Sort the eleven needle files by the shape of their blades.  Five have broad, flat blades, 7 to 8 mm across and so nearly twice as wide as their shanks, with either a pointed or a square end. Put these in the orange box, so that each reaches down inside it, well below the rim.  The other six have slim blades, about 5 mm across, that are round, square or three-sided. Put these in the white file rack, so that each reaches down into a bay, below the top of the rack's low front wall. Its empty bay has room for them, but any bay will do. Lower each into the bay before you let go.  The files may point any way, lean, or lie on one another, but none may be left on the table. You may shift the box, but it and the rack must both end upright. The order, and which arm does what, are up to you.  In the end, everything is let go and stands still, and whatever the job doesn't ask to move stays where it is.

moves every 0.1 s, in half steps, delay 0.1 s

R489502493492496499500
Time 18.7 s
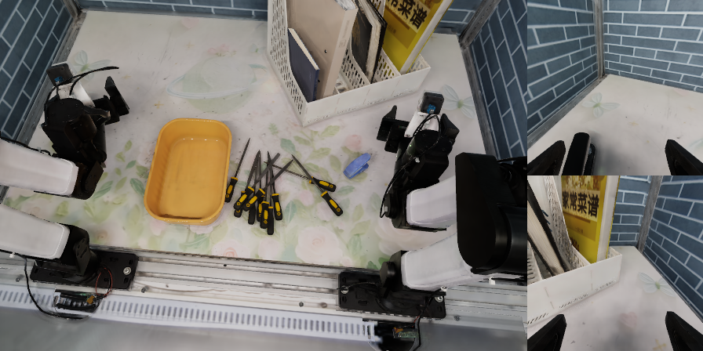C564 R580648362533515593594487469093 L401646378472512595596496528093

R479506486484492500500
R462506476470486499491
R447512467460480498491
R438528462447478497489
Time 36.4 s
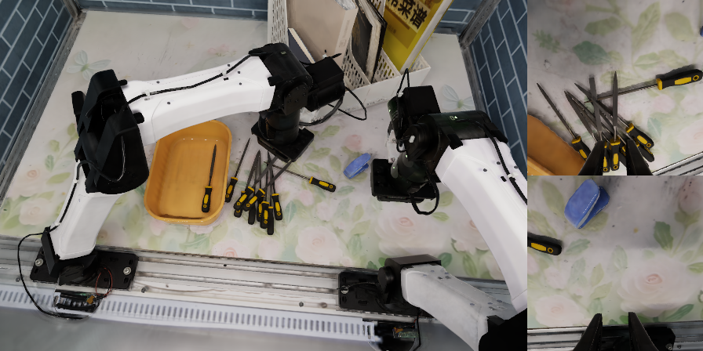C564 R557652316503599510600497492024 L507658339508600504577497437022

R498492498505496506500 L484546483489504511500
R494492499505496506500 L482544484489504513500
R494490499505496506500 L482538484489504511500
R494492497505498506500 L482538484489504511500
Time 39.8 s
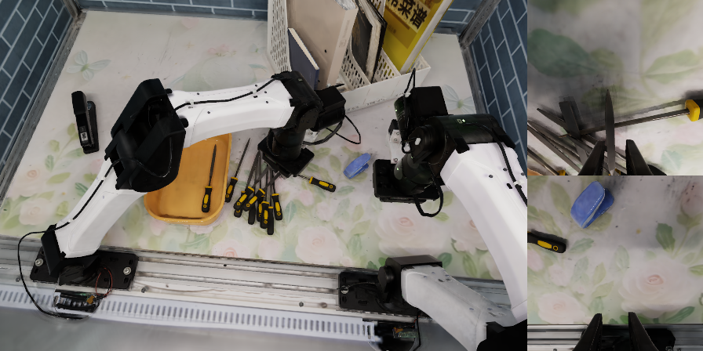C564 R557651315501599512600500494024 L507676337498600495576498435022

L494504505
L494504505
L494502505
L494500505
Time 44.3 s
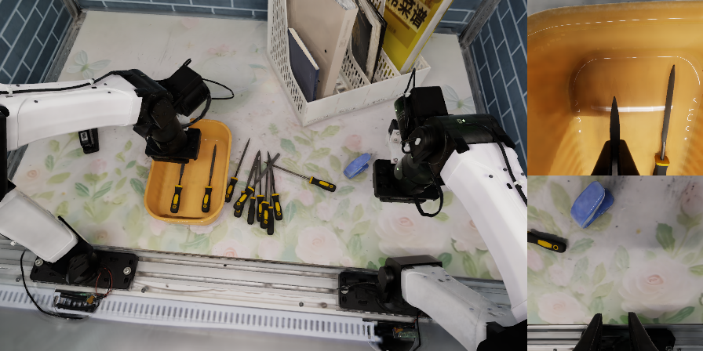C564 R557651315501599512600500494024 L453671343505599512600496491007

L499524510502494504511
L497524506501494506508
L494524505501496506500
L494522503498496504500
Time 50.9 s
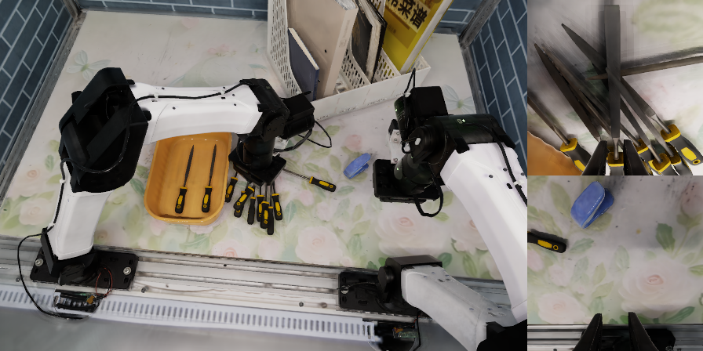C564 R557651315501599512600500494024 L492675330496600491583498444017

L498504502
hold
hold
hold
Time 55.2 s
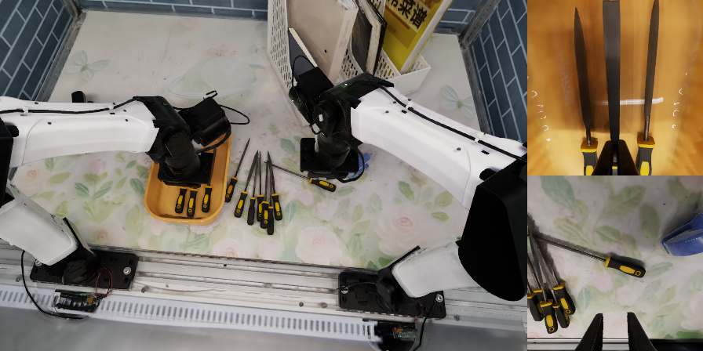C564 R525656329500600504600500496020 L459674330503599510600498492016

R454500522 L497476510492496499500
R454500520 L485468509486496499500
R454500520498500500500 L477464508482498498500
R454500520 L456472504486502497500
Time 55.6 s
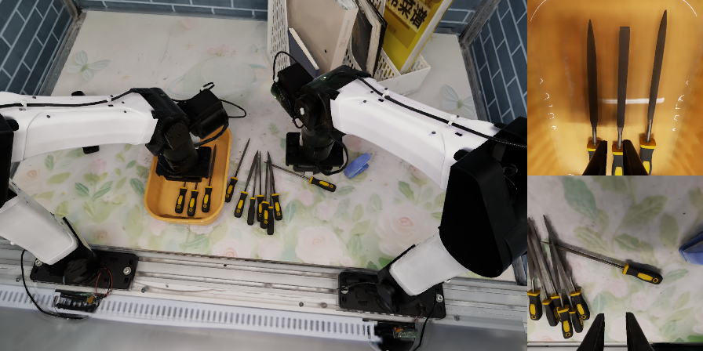C564 R518657332500600504600500496020 L457672333502600506600498496017

R454502520496500500500 L442480500490504499500
R453502516 L436482500496506496500
R453502514494502499500 L432484498500508496500
R455504514494502499500 L430484501502508496500
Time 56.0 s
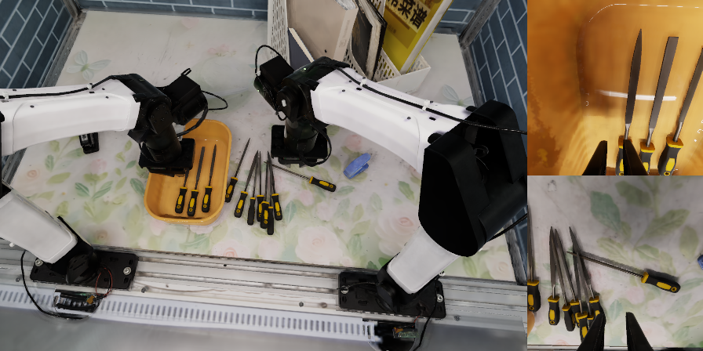C564 R511657336499600504600501496020 L447671334501600501600499498017

R457504512494500499500 L432486502502510496500
R465510507492500497500 L432488504502510496500
R468514503492500497500 L430488505502510498500
R472518503492500497500 L438484502502510498500
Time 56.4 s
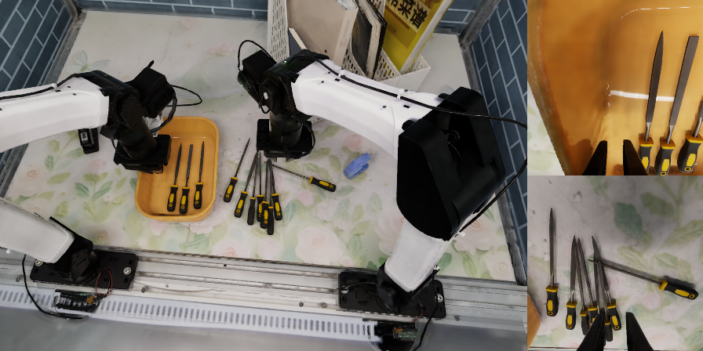C564 R505658339499600503600502496020 L435670336502600501600498499017

R474520500492500497500 L448478499502512498500
R482520500494500497500 L478458496502512498500
R488520497 L499446494502510498500
R492520497 L514438495502508498500
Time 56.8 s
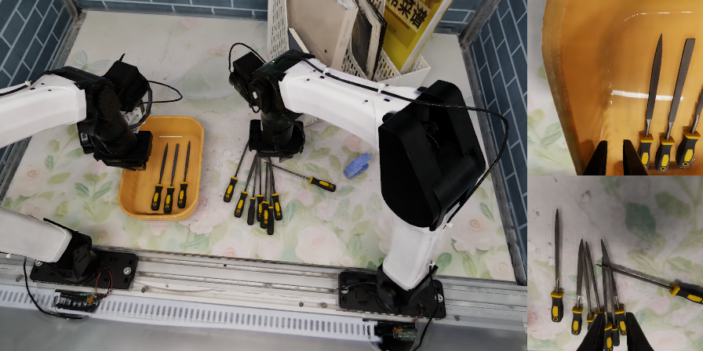C564 R503660340499600501600501496020 L428667336502600500600498497017

R494518497 L518440500504506498500
R493522495 L518446498504504498500
R495526492 L514454495
R497528492496500496500 L512458497
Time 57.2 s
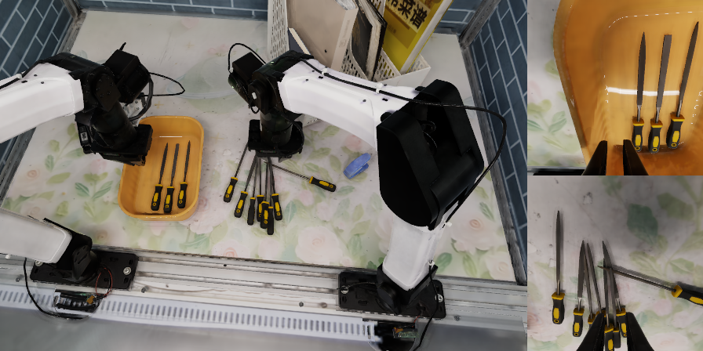C564 R502661340499600501600501496020 L431661336501600499600499494017

R499526490494500497500 L510460499506500497500
R497524492496500496500 L512460501506498497500
R497524492496498496500 L512460501506498495500
R499524492496498496500 L512460503508498495500
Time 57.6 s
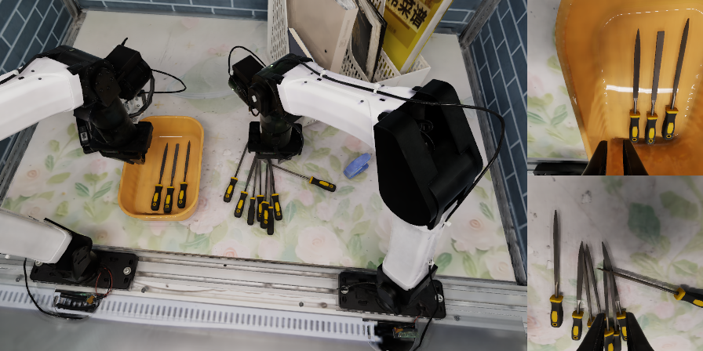C564 R502662340499600501600502496020 L432658336501600499600499494017

R499522492494498497500 L510466501508498495500
R499520492494498497500 L510470501508500495500
R499518492496498496500 L508474501508500495500
R499516492496500496500 L508476503508500495500
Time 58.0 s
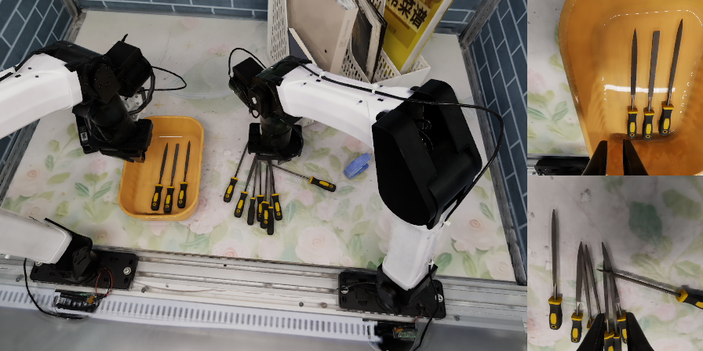C564 R502663340498600501600502496020 L432657335501600498600499494017

R499516492495500494500 L509476505508500495500
R499514492496500496500 L509476505508500495500
R499510494 L507480505508498495500
L504488502
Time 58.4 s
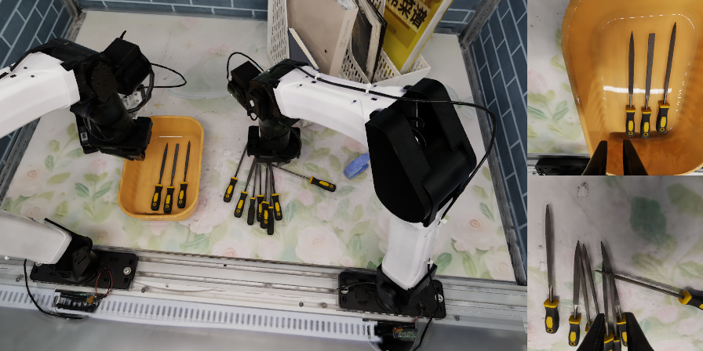C564 R502665339500600499600500496020 L433654336502600501600498494017

hold
hold
hold
hold
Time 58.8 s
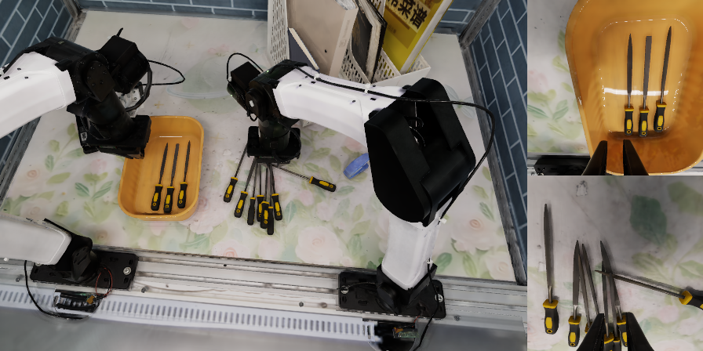C564 R502665339500600499600500496020 L433653336503600502600498495017

R493506507502496500500
R485510513502494500500
R485512513502494500500
R489514515
R491510515504496502500
R491510515506496501500
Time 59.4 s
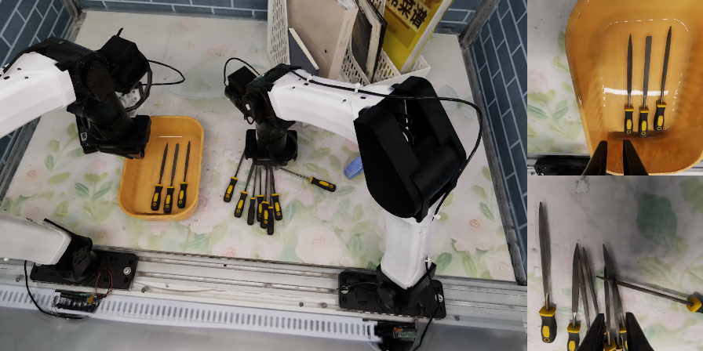C564 R501668340500600499600500497020 L433653336503600502600498495017

R495514511
R499518508
R500518504
R500516504
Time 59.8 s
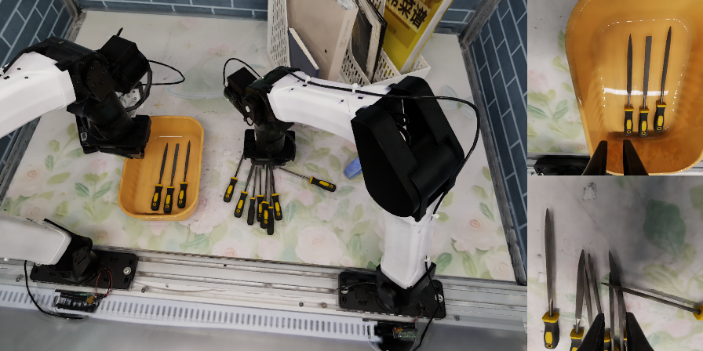C564 R500670340500600500600500497020 L433653336503600502600498495017

R503514506
R501510506
R503508506
R502506504
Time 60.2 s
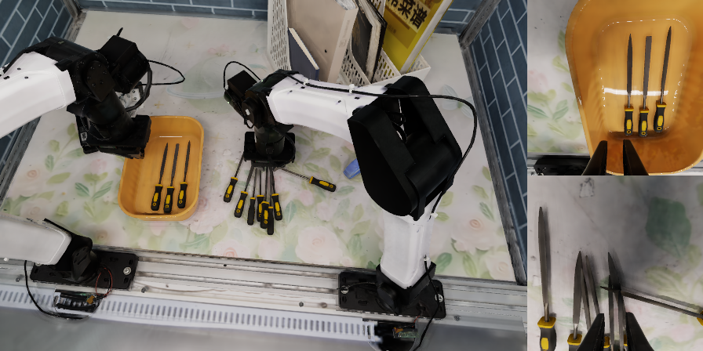C564 R500672340499600500600501497020 L433653336503600502600498495017

R504504504
R504504504
R504504504
R504504504
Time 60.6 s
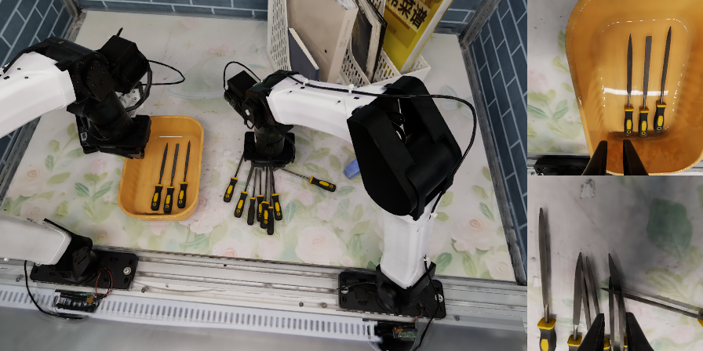C564 R500672340500600500600500497020 L433653336503600502600498495017

R502502502
hold
hold
hold
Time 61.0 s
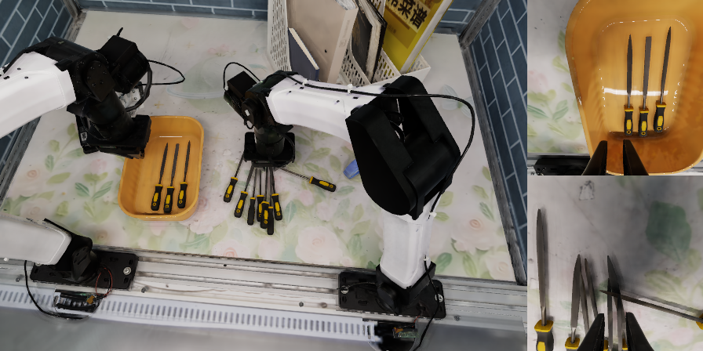C564 R500672341501600501600499498020 L433653336503600502600498495017

hold
R500502500
hold
R500506500
R500508500
R500510500
R500510500
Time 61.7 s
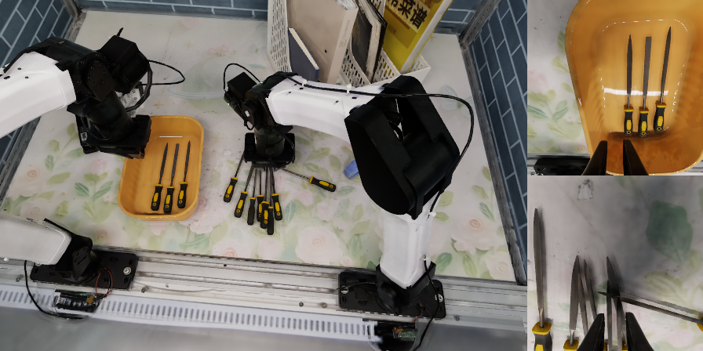C564 R500673341501600500600499498020 L433653336503600502600498495017

R500508502
R498508502
R498506502
R500506502
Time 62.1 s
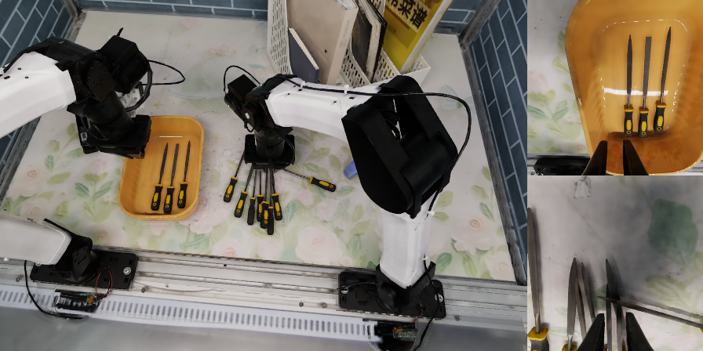C564 R500674341501600500600499498020 L433653336503600502600498495017

R500504500
hold
hold
hold
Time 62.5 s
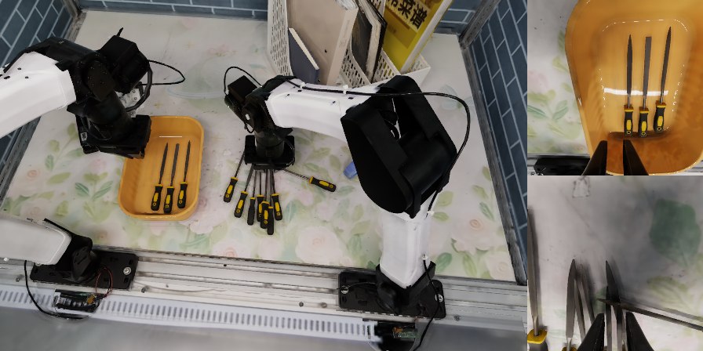C564 R500675341501600501600499498020 L433653336503600502600498495017

R500500500500500500480
R500500500498500500480
R500500500498500500493
R500500500500502500494
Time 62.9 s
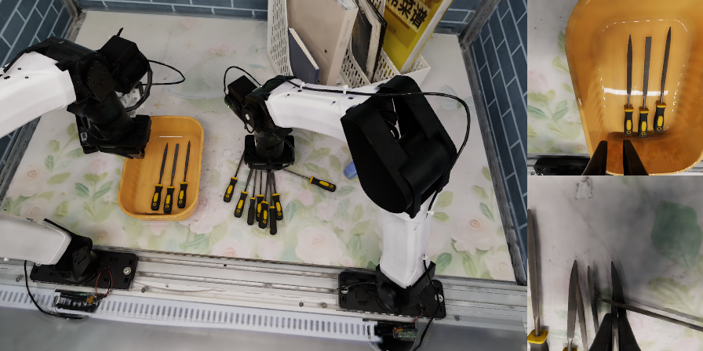C564 R500675341501600501600499499005 L433653336503600502600498495017

hold
hold
hold
hold
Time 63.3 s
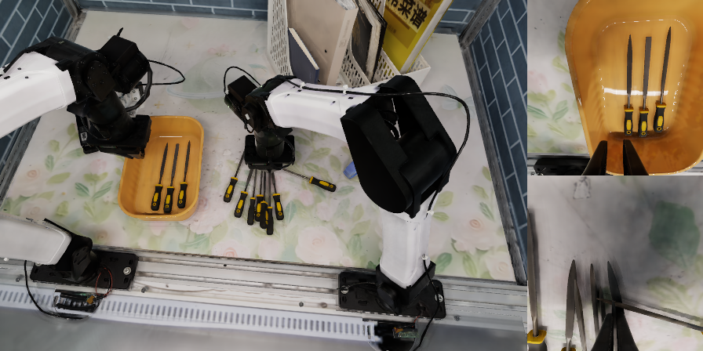C564 R500675341501600501600499499003 L433653336503600502600498495017

R506498499 L508502499500502500500
R514496499 L518502498
R512494499 L526502498
R510492497 L528500499500500500500
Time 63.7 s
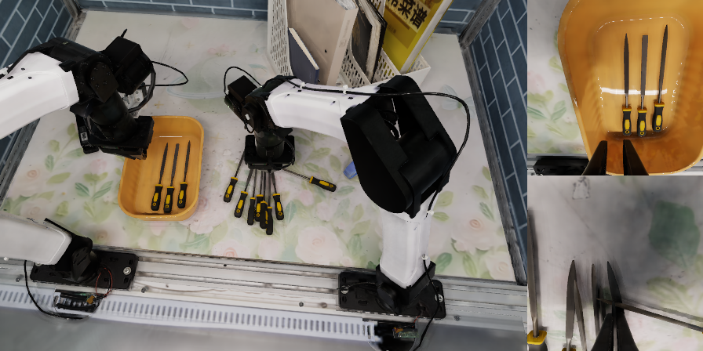C564 R500675341501600501600499498003 L435654336502600502600498492017

R508470497 L528500499
R508446497 L528502499500498500500
R508422499502498502497 L530502497
R508402501506498503497 L532502497500498500500
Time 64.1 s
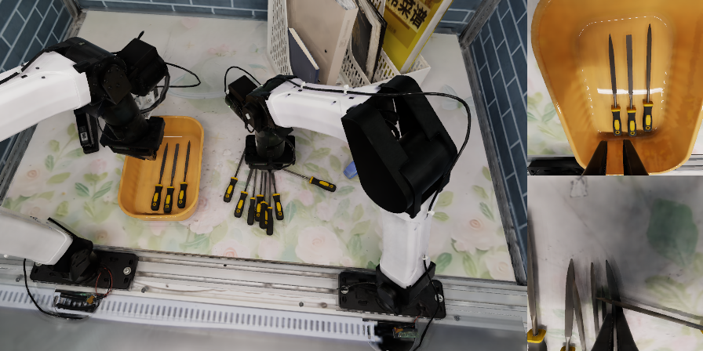C564 R501674340502600499600498498003 L440654335502600501600498491017

R519386510523494506497 L534500497
R536380515537490507497 L534502497500498500500
R535408513532490503497 L522502498
R548420518534490501497 L518502498
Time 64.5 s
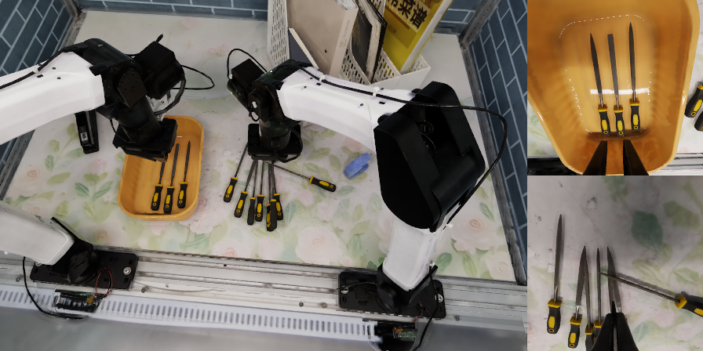C564 R504659341498599510600502501003 L446654335503600501599497489017

R555432525536490499497 L520500498500498502500
R555438525536490499497 L520500498
R556424537542488502497 L522502498
R555416545547486504497 L518502498
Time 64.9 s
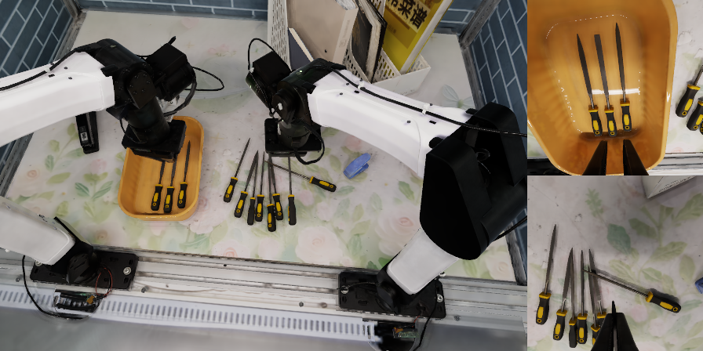C564 R512653342498597522600501504003 L449654334503600501599497488017

R553424545543486504497 L518502498
R555422549545486504497 L532502497500500502500
R553420553545484506497 L548504495
R545430548541484504497 L546506496500502502500
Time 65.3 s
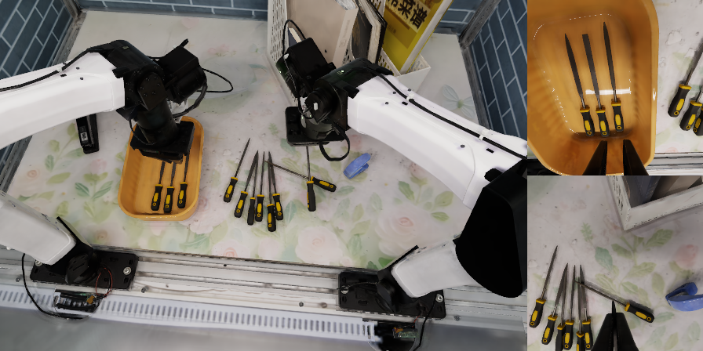C564 R521645347495593538600502508003 L455654334503600501599498486017

R543426550541482506497 L552508495500502502500
R541424554543480506497 L556510495
R526434542535482507497 L544506498500498502500
R528428546537482507497 L548510495500500502500
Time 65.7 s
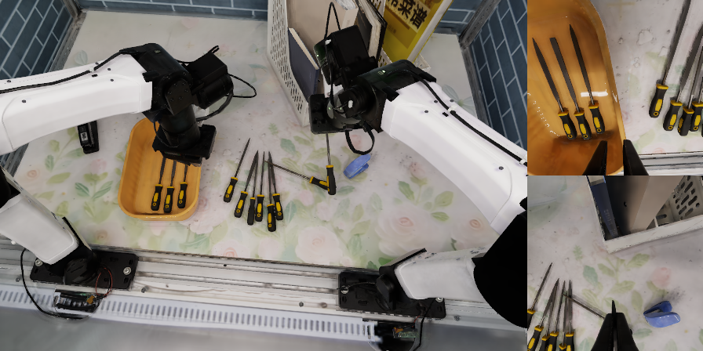C564 R531639354492586550599502512003 L465656332502600500598498482017

R531424547539480508497 L552510495500500502500
R541418552543478510497 L566512496500502502500
R549410554547480510497 L573514491
R543404554551476509497 L573518491500502502500
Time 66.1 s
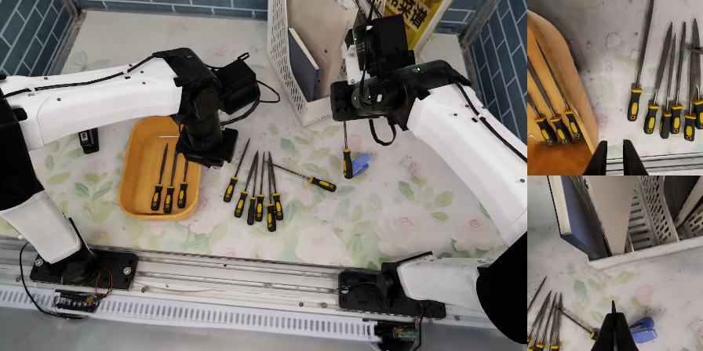C564 R539633360487580559599504517003 L475657332502600500598498479017

R537404553551474509497 L568520492500502500500
R520418540543478506497 L542516496
R514420537541478504497 L526520498
R511422531539480504497 L518522498500498502500
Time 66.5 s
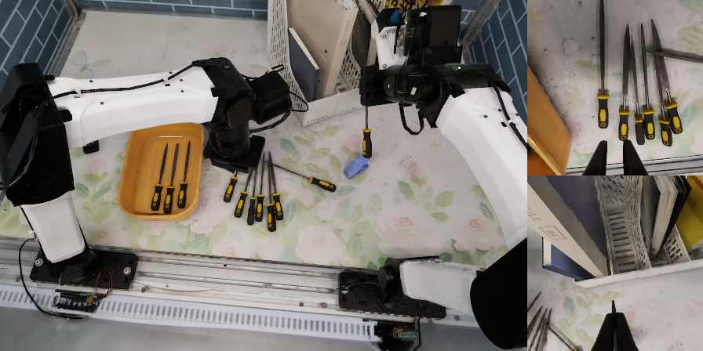C564 R546627365481571568597505523003 L485660330503600500597497476017

R515420531539482504497 L520524498
R517424529536486503497 L516524500
R506426526534486501497 L510522499
R504430524532486501497 L502522502
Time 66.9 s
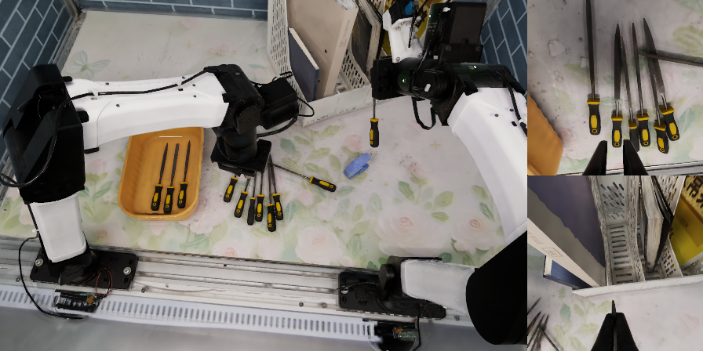C564 R550623368476565573596505527003 L487663330503600500597497476017

R506432522530488501497 L498520502
R506434522530490501497 L494524501
R506434522530490499497 L490530497
R504436522528492499497 L485534495499498506500
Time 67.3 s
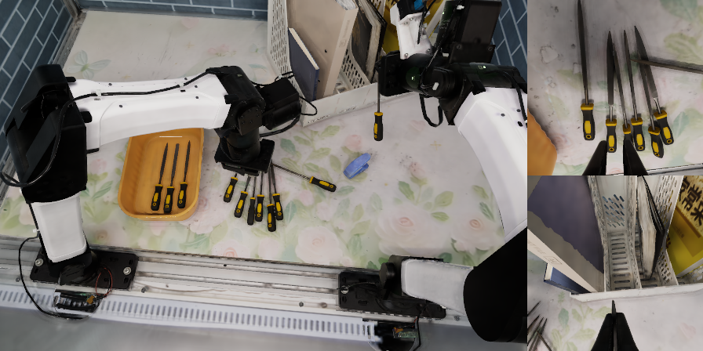C564 R552621370473560575595505530003 L489664331505600502597495476017

R506438522528492499497 L485536493497498506500
R504442518526492500497 L485530495497498506500
R500444516524494498497 L485524495499498506500
R497450514520494498497 L485520495499498506500
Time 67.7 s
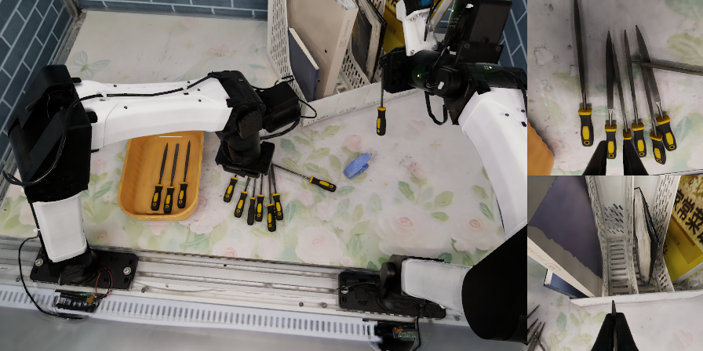C564 R553619371472557577595505531003 L489666331505600502597495476017

R495452513520494498497 L483518494497498506500
R497452512520494498497 L483516494497498506500
R497452512520494496497 L483516494497498506500
R499454512518496496497 L485514493499500506500
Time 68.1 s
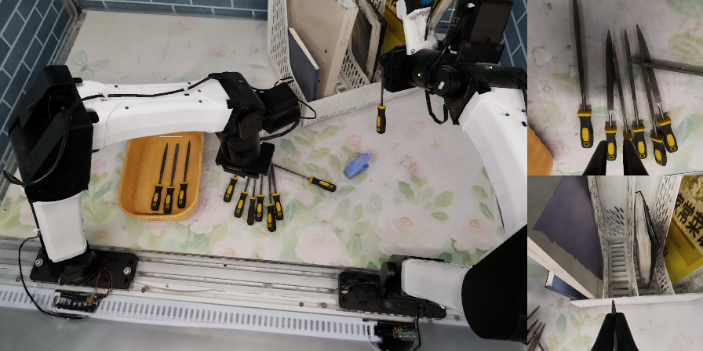C564 R553618371471556578595504532003 L489667331504600501597496476017

R501462508514498499497 L492510497
R500472504510500499497 L496506500
R500486498
R500492496
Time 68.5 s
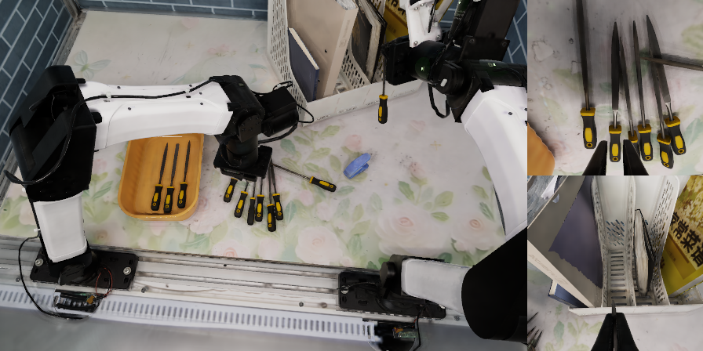C564 R553614373470551581594502534003 L488668330503600500597497476017

R500494496
hold
hold
hold
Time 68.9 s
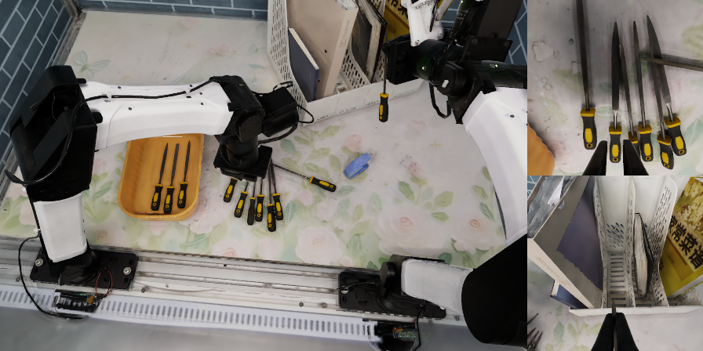C564 R553613373471550581594501534003 L487668330503600501597497476017

hold
hold
hold
R502504500
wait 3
R497496510506500503497 L498502500498500500500
R494488521517500506497 L498506500
R491474537531498511497 L498508500494502501500
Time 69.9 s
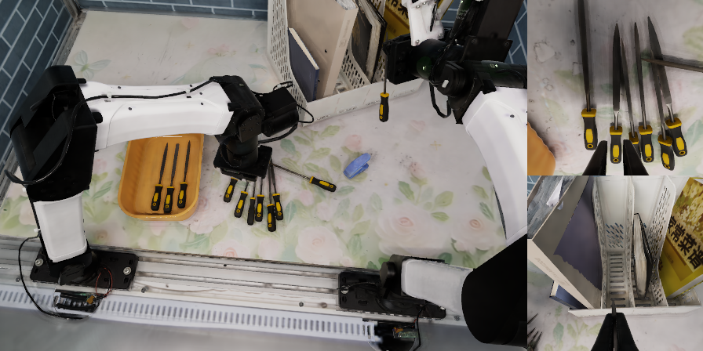C564 R553611374471548583594500533003 L487668330502600501597498476017

R488468545540498516497 L498510500494502501500
R483456552548494520497 L498510500492504501500
R481446558552494523497 L498508500492504499500
R478450568554492523497 L500506500494504499500
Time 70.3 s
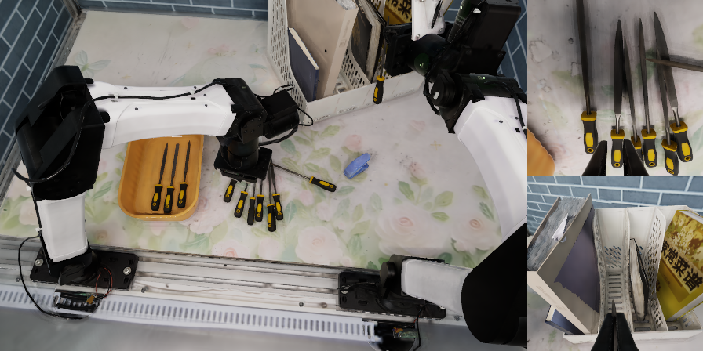C564 R552606380469528591595500533003 L487670330501600499597499476017

R475460573554490523497 L500504500494504499500
R469480579548490520497 L502506498494504499500
R467492579542488516497 L502506500496502496500
R468508565529492511497 L502506500
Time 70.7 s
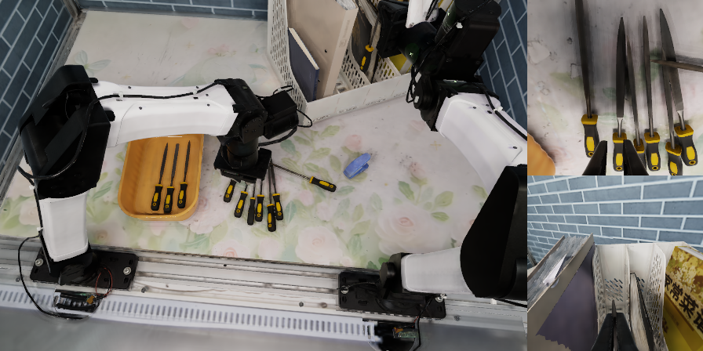C564 R550605392465506593594502535003 L486672330500600498597500475017

R473518551517496506497 L502506500
R478520522500502498497 L502506500
R486524501487506491497 L504506500
R493534495477508488497 L502506500
